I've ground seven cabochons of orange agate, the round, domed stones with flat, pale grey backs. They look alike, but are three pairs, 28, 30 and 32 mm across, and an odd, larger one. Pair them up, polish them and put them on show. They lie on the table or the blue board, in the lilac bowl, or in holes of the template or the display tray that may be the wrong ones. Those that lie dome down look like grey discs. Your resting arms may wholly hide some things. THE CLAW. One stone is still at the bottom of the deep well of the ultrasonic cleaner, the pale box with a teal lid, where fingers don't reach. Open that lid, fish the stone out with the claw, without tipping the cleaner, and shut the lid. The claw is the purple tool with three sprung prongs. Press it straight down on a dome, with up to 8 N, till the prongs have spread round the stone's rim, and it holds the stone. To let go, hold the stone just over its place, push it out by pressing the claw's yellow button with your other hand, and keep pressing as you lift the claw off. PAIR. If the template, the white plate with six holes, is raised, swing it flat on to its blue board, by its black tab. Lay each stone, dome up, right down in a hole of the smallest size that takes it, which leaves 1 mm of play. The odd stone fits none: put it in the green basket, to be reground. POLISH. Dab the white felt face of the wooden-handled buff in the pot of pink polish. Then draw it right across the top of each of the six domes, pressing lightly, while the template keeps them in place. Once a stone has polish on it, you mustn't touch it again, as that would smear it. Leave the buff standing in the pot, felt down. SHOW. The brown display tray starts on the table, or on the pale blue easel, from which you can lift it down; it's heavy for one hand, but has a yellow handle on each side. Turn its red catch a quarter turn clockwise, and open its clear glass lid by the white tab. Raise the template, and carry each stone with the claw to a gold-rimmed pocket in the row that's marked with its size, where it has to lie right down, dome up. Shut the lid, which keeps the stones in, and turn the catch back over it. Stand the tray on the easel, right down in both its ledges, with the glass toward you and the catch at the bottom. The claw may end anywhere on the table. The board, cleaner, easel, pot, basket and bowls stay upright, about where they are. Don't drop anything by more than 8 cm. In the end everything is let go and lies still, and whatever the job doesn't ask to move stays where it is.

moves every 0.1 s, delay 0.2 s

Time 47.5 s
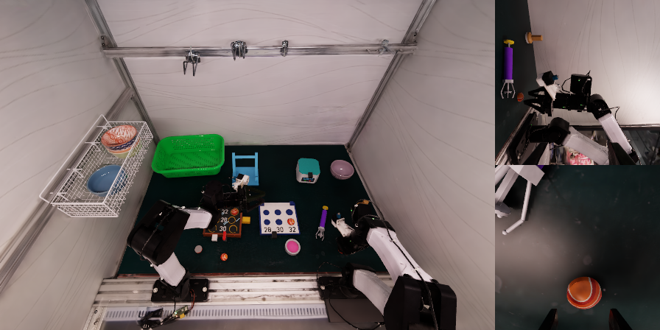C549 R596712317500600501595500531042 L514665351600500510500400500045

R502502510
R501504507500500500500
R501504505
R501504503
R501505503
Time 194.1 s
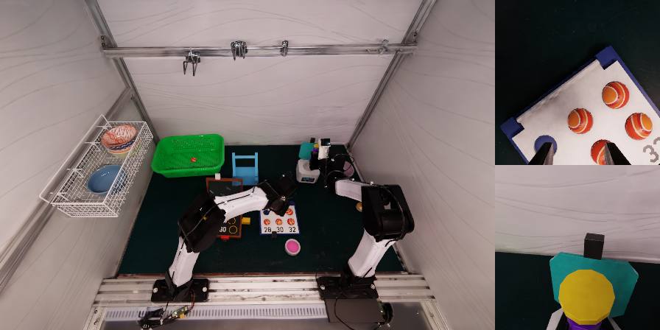C549 R577673418487526596599501513021 L532698360526590536581500442039

R498524498
R498525498
R499529497
R499526496
R499525496
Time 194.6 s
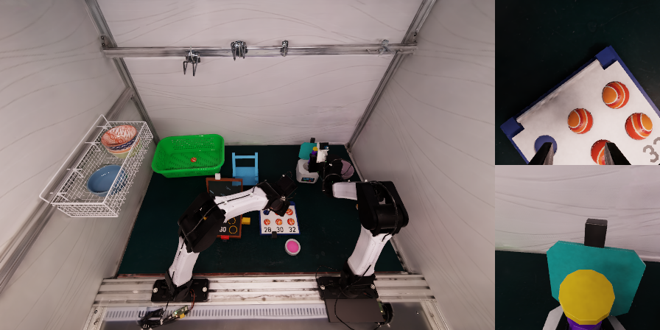C549 R577678419487524596599501513021 L532698360526590536581500442039

R499524495497500500490
R499523495497500500490
R499526495496500499490
R499528495495500499490
R499527495495500499490
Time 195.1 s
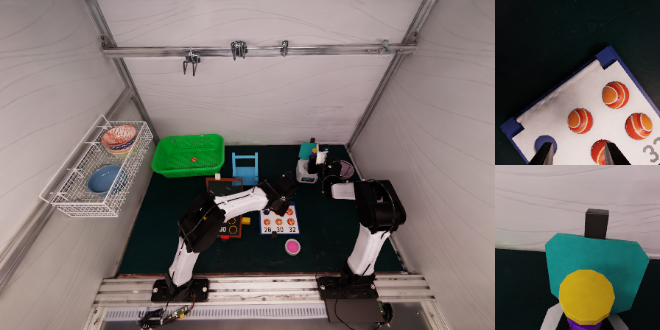C549 R577680419487523596599501513021 L532698360526590536581500442039

R499525495496500499490
R499522495496500499490
R499522495496500499490
R499522494496500499490
R499522494496500499490
R499519495497500499490
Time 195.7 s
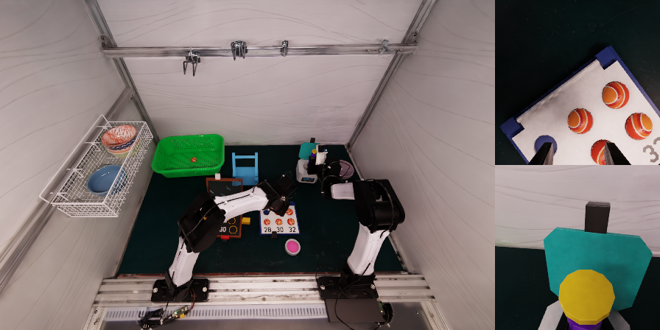C549 R577682419487524596599501513021 L532698360526590536581500442039

R500511498
R500509498
R500508498
R500508498
R500508498497500500490
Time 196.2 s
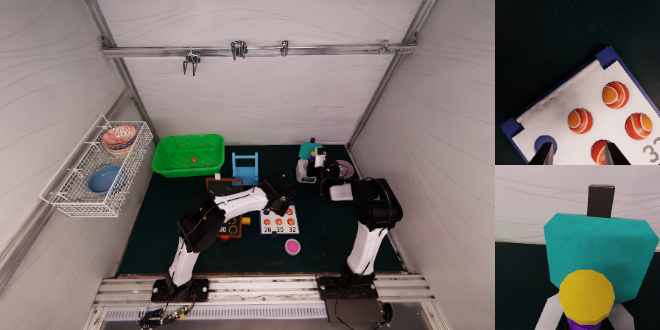C549 R577685418487525596599501513021 L532698360526590536581500442039

R500508498497500500490
R500507498
R500507498
R501507498
R501507498
R500507498
R500507499
R500506499
R500506498
R500506499
R500505499
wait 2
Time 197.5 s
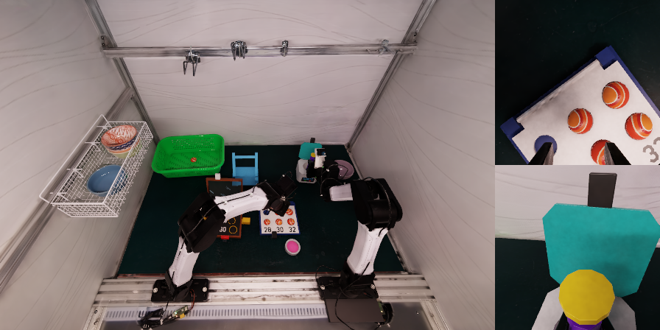C549 R577687418487527596599501513021 L532698360526590536581500442039

R500489503504500500490
R500478506507500500490
R500478506507500500490
R500478507507500501490
R500478507506500501490
R500479506506500500490
R500480506505500500490
R500481505505500500490
R500482505504500500490
R500482504504500500490
R500481503504500500490
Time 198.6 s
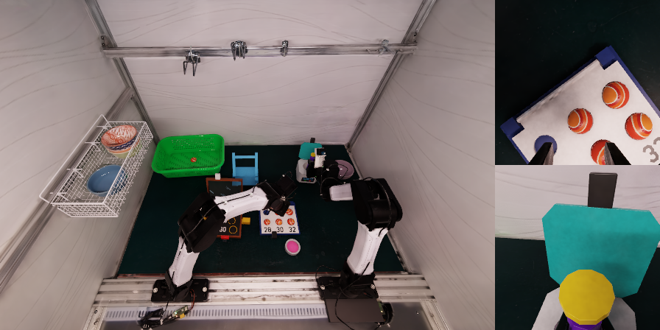C549 R577687418487527595599501513021 L532698360526590536581500442039

R500480502504500500490
R500475501503500500490
R500470501
R501460500503500500490
R501449501505500500490
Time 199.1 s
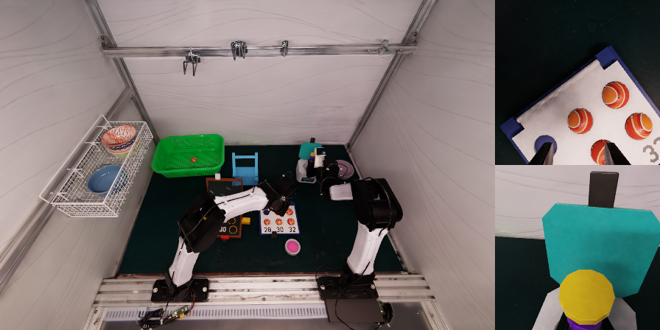C549 R577687418487529595599501513021 L532698360526590536581500442039

R501437502507500501490
R501428503509500501490
R501422503510500501490
R501418503511500501490
R501429503511500501490
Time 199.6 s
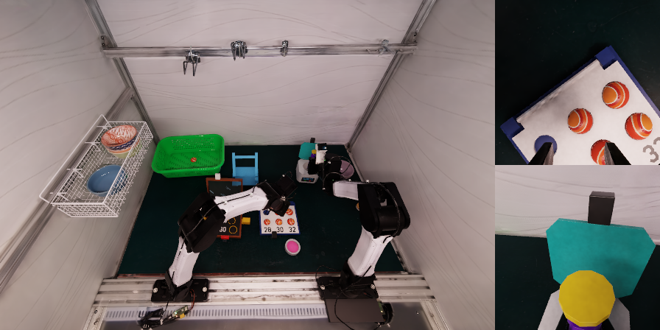C549 R577680417487535593599501513021 L532698360526590536581500442039

R501442503511500501490
R501452503512500501490
R501455504513500501490
R501455504513500501490
R501454504513500501490
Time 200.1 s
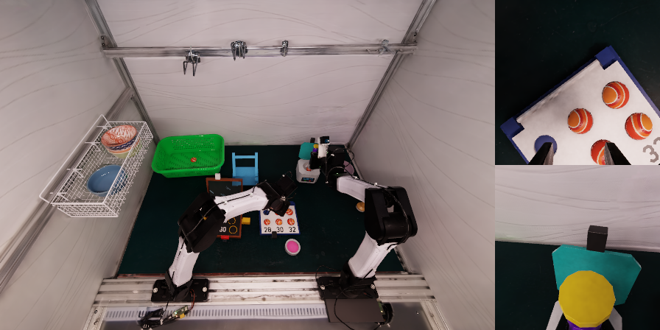C549 R577672417487536592599501513021 L532698360526590536581500442039

R501456504513500501490
R501461504511500501490
R500473504509500501490
R500488503505500500490
R500499502
R500503501
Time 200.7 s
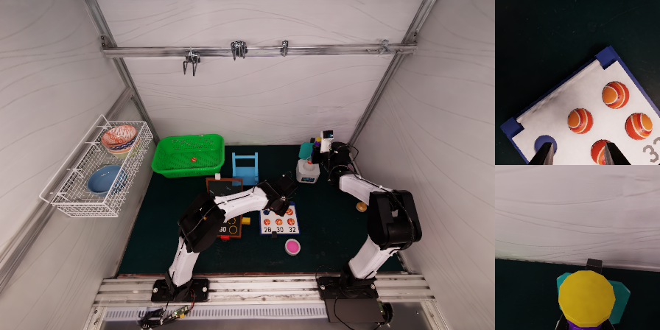C549 R577660418487525596599501513021 L532698360526590536581500442039

R500504500
R500505500
R500505500
R500505500
R500505500
R500505500
R500505500
R500505500
R494503490499503500490 L485498501
R487501480499506501490 L470496502
R482499470499508501490 L459493502
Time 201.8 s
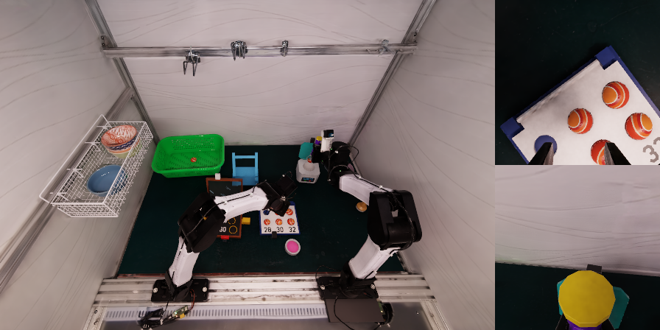C549 R577660418487525596599500513021 L532698359525590536581500442039

R486492475500507501490 L469488507
R487487474502507502490 L472486508502501497500
R486492472501507502490 L470489504502502498500
R481500466500506502490 L460492502
R482500474500504502490 L470492503
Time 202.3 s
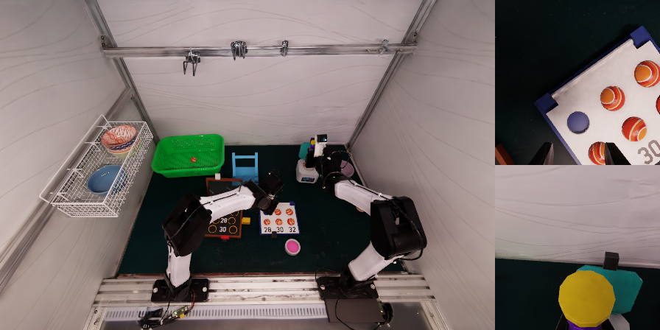C549 R569660410492525596600499509021 L519696360524590536582501443039

R484499474501505503490 L473491504502502498500
R485500473501506503490 L472492502501503499500
R480502466501506503490 L464494501
R484498475501504503490 L473493502
R487497476502505503490 L476494500501503499500
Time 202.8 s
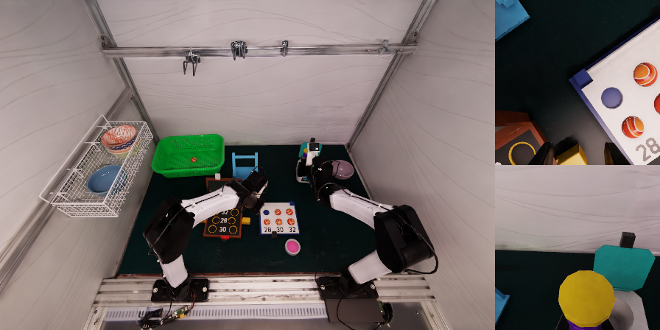C549 R557662398493526596600499508021 L503694361524590536583501444039

R486499474502506503490 L477497497500504500500
R482503467501506503490 L470497498
R485501474501504503490 L478496500
R488501476501505503490 L481497499
R487502474501506503490 L483499496499503500500
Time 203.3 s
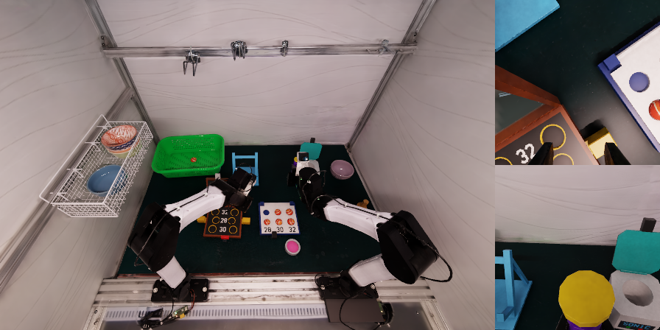C549 R547663388492525596600500508021 L494691361524590537583501444039

R482505469501506503490 L478500496
R485504474501504502490 L482499497
R488505476501505502490 L486498497
R487506476501505503490 L488499496499503500500
R482509472501504503490 L486500496
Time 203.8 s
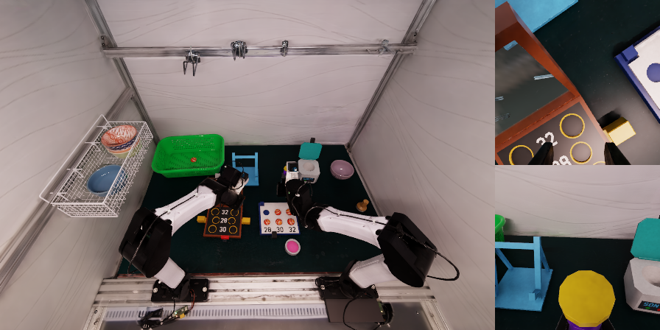C549 R537665378491525596600501509021 L487690362524589538583501444039

R476513470500501503490 L486500496
R477518472499502502490 L489500496
R485519479 L493501496
R487522482499502500490 L505493497497501492489
R487523484500501501490 L515485497496499485489
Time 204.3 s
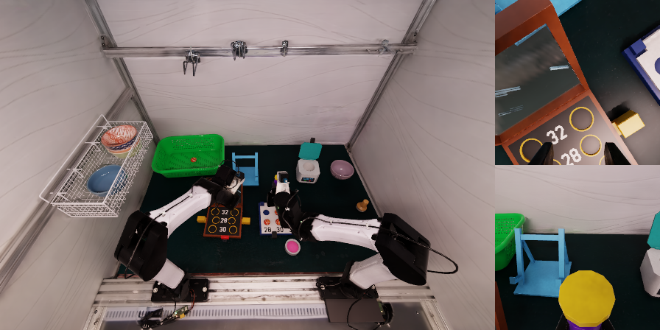C549 R524668367487523596599504512021 L482689362524589538582502443039

R490525487500501500490 L526475499495498479484
R493527489499501499490 L534465502495496476489
R500520494 L530467504497497480494
R503516496499502499490 L532466503496497480490
R504514496499502498490 L533467501495497480490
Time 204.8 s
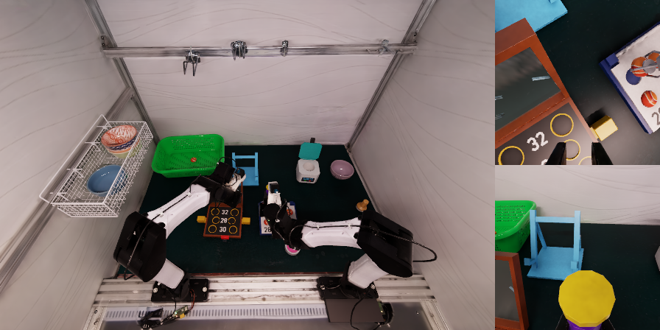C549 R519675363485524596599503514021 L488684362538586535582486445019

R504514495498502497490 L533468501496497481495
R505513495498502497490 L536467502496497480500
R505512496498502497490 L538466503495496479500
R506511497498502497490 L535468505496497481500
R506511497499502497490 L535467506497497480491
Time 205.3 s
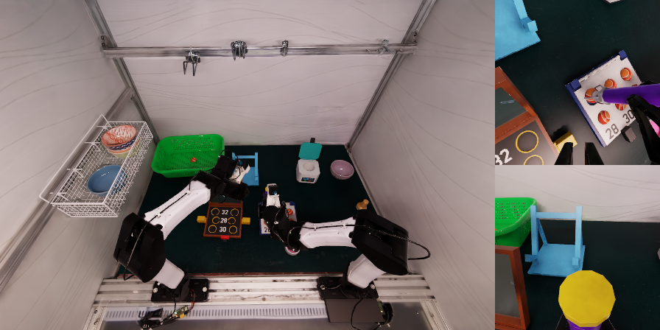C549 R518677362485524596599503515021 L498673362553578534580467450009

R506511497499502497490 L533472506496497480491
R506511497498502497490 L529477506496498482500
R505508497499502497490 L529480505497498483500
R503504498 L527482504498498484500
R503504498 L526485503498499485500
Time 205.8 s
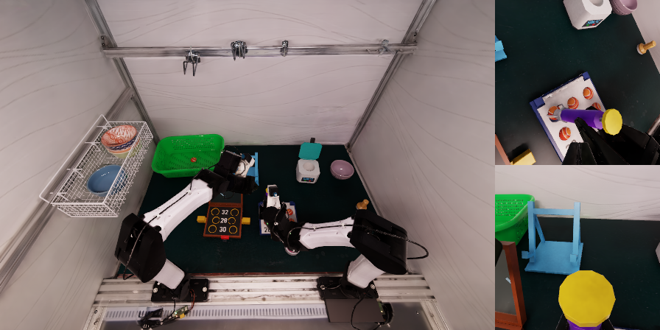C549 R519679362486525596599502514021 L508664363566567534574449456000

R502503499 L520490503499499489500
R502502500 L516497501499500492500
L515503499499501495500
L514506498499501496500
L514507498499501497500
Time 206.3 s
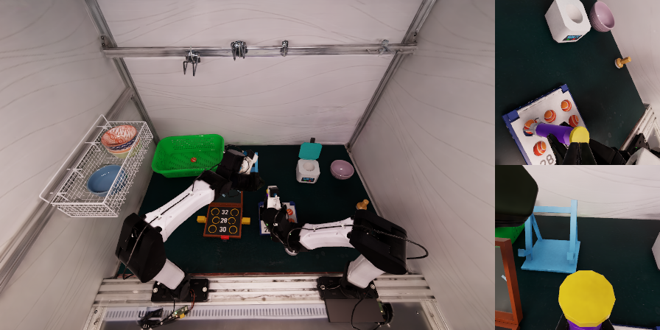C549 R520680361488525596599501513021 L514659363573559535568440459000

L511506500
L510507501
L509508501
L507508502
L505508502
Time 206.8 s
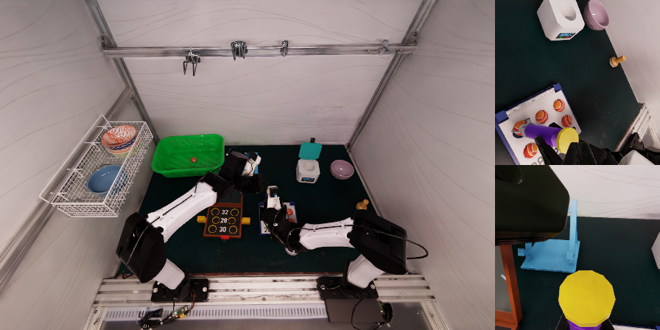C549 R520680361488525596599500513021 L517659361575558534567438458000

L504507504
L504507504
L504506504
L504506504
L503506503
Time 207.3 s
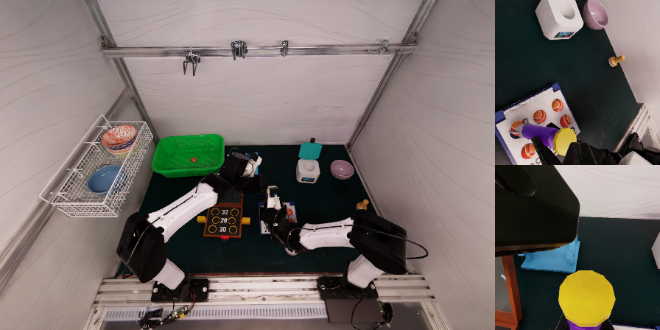C549 R520680361488525596599500513021 L518660361575557534566438458000

L502504501
hold
hold
hold
hold
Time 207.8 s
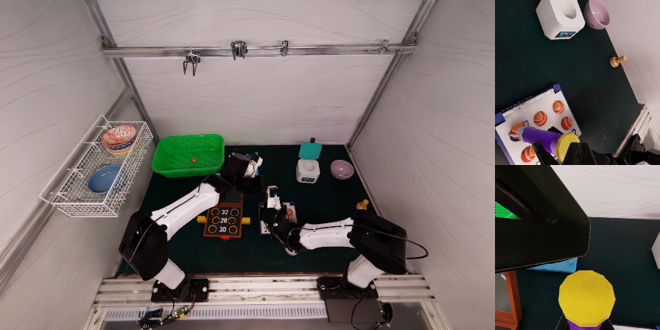C549 R520680361488525596599500513021 L519662362575557534566438459000

hold
R499500498 L501503497
R499501497 L503506494
R499501495 L505508491
R499501494 L506507491
R498502495500500502490 L505503497502499498500
R499502497501501503490 L503500502503499497500
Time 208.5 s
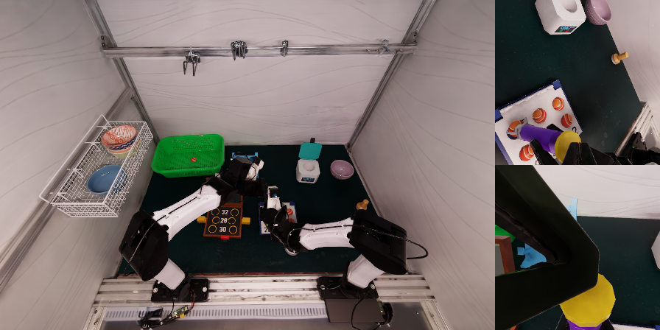C549 R520680361487526596599500513021 L520665360574558532567438459000

R500505498 L500501503503499497500
R500506499501501501490 L499503502502499498500
R500505499 L498505500
R499501499 L499502501500499500500
L499501501
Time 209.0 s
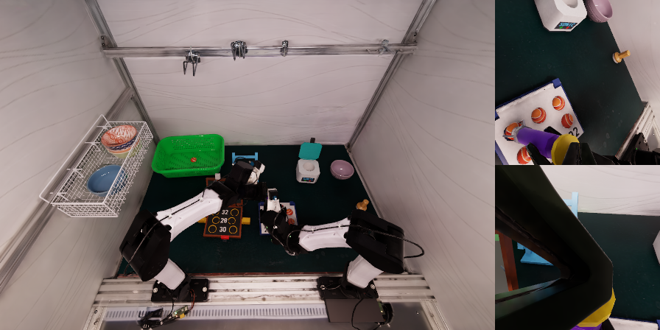C549 R520683360487527596599499514021 L521669359575557533566437459000

R499498499 L499502501
R499498499 L499504501
R499498499 L499507500
R499498499 L499505501
R499497500 L499504501
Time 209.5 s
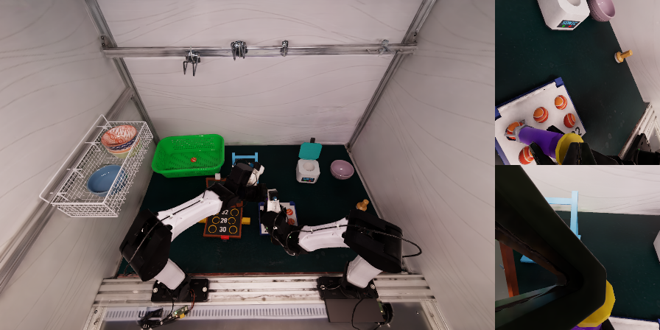C549 R520684360487526596599500513021 L521670359575557534566437459000

R499497500 L499503500
R500497500 L499504500
L498504499
L498505499
L498504499
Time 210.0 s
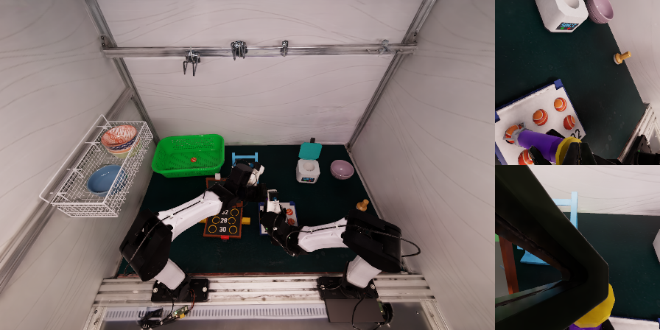C549 R520684360487525596599500513021 L521670359575556534566437458000

L499504499
L499503499
L499503499
L499503500
L499503499
L499502499
L499502499
hold
L499502499
L499502499
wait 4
L501498501
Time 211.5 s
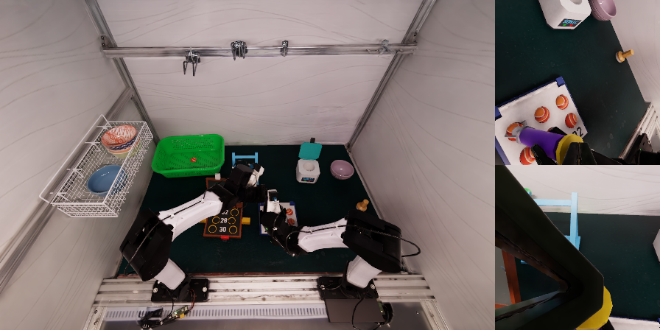C549 R520683360488525596599501513021 L520672359575558533567437459000

L501498501
R501498500 L503493501
R501497500 L504488501
R502496500 L504485501501500499500
R501498500 L504485502
R502501500 L504488502
R503503500 L504491502
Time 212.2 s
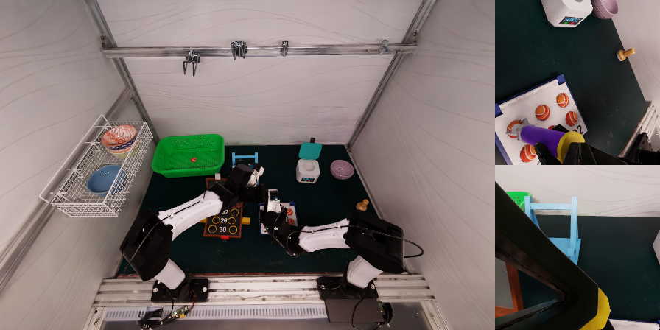C549 R520682360487524596599502513021 L520671358574559533567438460000

R503504500 L504494502
R502504499 L503497502
R501505499 L503499502
R500505500 L503499502
R499504500 L503498502
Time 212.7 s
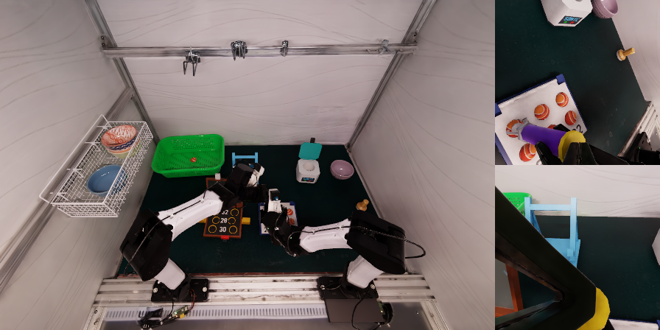C549 R520681359487524596599502513021 L520671358574559533567438460000

R499503500 L503497502
R499503500 L503497502
R499503500 L503497502
R499503500 L502497502
R499503500 L502497502
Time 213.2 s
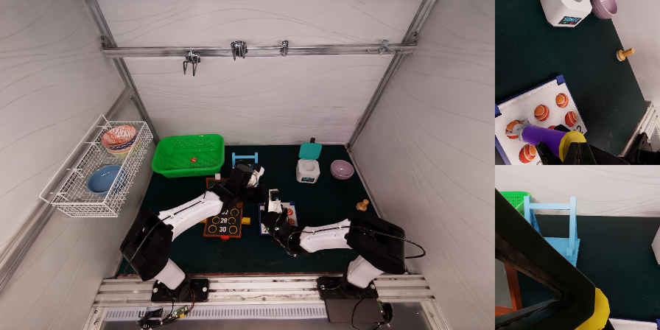C549 R520682359487524596599502513021 L521672358574558533567437460000

R499503500 L502497501
R499503500 L501497501
R499503500 L501497501
R499503500 L500498501
R499503500 L500498500
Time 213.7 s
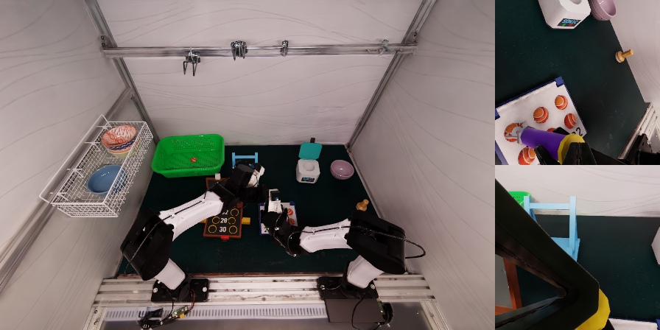C549 R520682359487524596599502513021 L521672359575557534566437459000

R499502500
R500502500
hold
hold
hold
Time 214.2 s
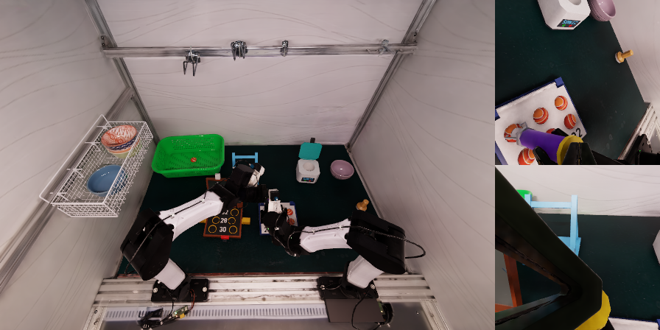C549 R520682359487525596599502513021 L521671359575557534566437459000

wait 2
R499500499 L501494500
R499499498 L502490500
R499498498 L502487500
R500498499 L502489500
R502498499 L501492499
R502499499 L500497499
R502499499 L500500499
R502500499 L500502499
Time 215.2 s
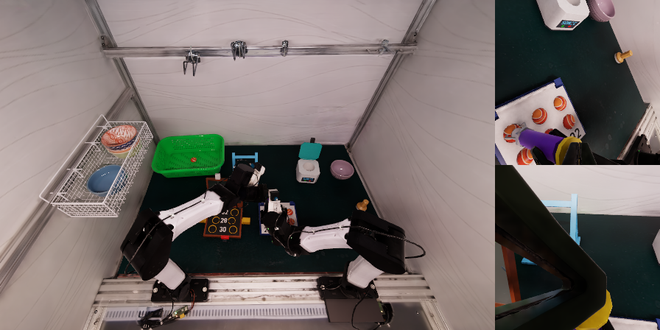C549 R520682359487525596599501513021 L522671359575557534566437459000

hold
R501500499
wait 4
R501499500 L501495499
R501498500 L501491499
R502498500 L501488500
R502498499 L501490500
R502498499 L500491500
